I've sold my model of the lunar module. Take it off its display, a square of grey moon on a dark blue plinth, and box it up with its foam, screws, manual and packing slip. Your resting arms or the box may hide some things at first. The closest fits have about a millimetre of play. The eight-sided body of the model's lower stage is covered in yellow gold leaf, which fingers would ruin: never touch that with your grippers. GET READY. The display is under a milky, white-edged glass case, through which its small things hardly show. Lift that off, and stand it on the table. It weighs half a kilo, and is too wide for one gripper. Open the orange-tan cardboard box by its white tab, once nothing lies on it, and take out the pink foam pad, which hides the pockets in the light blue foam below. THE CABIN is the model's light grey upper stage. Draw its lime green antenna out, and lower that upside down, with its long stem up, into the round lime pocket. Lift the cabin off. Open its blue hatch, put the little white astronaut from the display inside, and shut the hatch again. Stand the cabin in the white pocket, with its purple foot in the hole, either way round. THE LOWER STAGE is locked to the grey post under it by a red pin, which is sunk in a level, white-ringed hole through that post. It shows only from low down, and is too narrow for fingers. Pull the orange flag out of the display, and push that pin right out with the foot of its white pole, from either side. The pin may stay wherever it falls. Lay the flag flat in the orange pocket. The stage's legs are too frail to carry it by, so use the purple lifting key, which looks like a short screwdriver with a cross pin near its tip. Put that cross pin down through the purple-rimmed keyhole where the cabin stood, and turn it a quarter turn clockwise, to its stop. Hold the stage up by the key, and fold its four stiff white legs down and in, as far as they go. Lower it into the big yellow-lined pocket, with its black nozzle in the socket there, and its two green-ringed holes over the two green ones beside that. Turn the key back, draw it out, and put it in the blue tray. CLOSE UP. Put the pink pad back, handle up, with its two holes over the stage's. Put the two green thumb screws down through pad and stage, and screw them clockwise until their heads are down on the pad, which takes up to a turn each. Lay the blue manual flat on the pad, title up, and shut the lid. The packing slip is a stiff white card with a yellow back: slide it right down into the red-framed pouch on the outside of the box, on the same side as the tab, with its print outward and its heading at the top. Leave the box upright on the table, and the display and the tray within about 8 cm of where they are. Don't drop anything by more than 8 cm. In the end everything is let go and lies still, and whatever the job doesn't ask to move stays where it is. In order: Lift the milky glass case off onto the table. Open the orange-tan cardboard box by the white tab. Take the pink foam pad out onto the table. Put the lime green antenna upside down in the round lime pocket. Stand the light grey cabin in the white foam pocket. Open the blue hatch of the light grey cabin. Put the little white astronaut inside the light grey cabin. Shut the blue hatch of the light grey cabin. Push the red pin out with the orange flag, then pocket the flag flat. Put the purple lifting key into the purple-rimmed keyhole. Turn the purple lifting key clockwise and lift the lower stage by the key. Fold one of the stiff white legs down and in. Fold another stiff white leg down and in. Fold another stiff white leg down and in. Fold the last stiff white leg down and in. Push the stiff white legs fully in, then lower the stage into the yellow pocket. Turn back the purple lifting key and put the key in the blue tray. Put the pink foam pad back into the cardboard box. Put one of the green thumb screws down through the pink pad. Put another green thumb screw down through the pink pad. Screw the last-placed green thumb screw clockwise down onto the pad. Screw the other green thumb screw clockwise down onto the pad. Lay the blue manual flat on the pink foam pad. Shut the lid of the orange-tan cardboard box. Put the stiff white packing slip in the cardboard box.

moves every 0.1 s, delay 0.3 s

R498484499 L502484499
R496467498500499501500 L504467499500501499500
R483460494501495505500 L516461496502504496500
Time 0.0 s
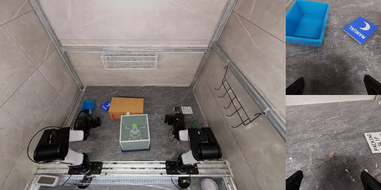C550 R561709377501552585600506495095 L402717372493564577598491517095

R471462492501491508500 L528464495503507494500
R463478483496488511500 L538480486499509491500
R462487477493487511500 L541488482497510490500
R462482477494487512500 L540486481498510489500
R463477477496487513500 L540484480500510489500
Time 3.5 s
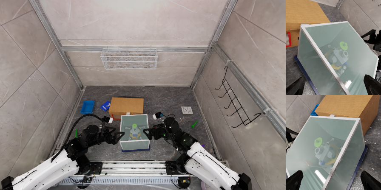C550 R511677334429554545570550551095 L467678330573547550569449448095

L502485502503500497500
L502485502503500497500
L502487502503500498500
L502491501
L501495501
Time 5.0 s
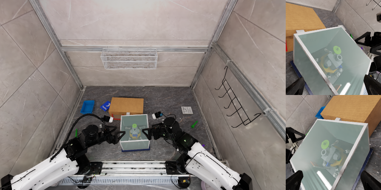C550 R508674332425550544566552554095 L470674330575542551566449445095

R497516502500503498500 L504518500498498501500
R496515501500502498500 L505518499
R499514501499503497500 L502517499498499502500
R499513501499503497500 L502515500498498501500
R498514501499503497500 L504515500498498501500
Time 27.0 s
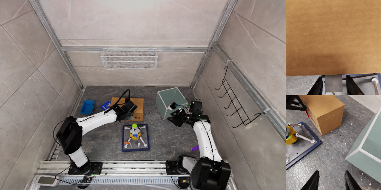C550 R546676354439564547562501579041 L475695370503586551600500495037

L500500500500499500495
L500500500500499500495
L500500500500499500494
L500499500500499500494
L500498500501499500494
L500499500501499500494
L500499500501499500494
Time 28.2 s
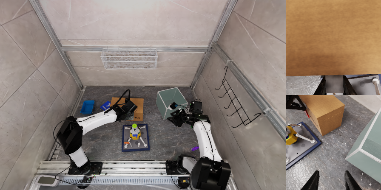C550 R546675354439564547562501579041 L475695370502586550600500495024

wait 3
L501489502502500499500
L501480504504500499500
L501470507505500499500
L501461510507500499500
L501449517509500499500
L501441524512500499500
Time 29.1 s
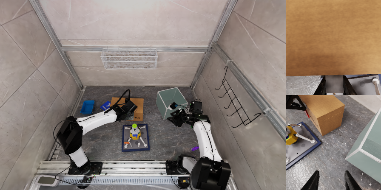C550 R546675354439564547562501579041 L475695370502586550600500496024

L501436533515500499500
L501436540516500499500
L502440546517500499500
L502446551517500500500
L502453555517500500500
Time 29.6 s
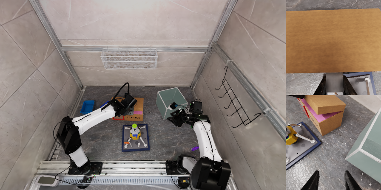C550 R546675354439564547562501579041 L475682374502585553600500496024

L503458558518500499500
L503468548515501500500
L503474549515501500500
L503476553515500500500
L503479549514500499500
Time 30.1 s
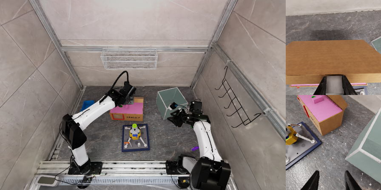C550 R546675354439564547562501579041 L476667388503578562600499496024

L503482552514500499500
L503486553514501500500
L503488548512501500500
L504494548512501500500
L503499545510501500500
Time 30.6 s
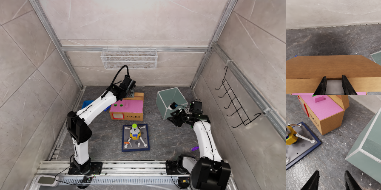C550 R546675354439564547562501579041 L476662402503572569600499496024

L504501542509501500500
L503504539508501500500
L503506533507501500500
L503506529506501500500
L503506523505501500500
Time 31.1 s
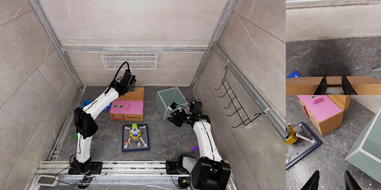C550 R546675354439564547562501579041 L477660416503565576600499497024

L503506520504501500500
L503506518504501500500
L503507519504501500500
L503507519504501500500
L503507519504501500500
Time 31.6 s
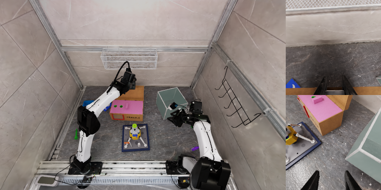C550 R546675354439564547562501579041 L477661423503561579600499496024

L503507519504501500500
L503506516503501500500
L503506513
L503505511
L502504509
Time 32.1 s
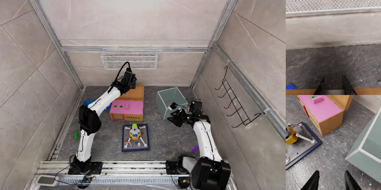C550 R546675354439564547562501579041 L477663426503559581600500496024

L502504509
L503504509
L502503508
L502502505
L502500502
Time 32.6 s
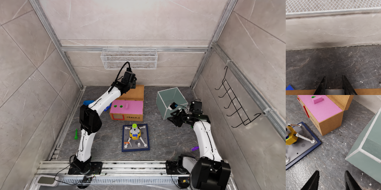C550 R546675354439564547562501579041 L477663428503558581600500496024

hold
hold
hold
hold
L501499499500501500526
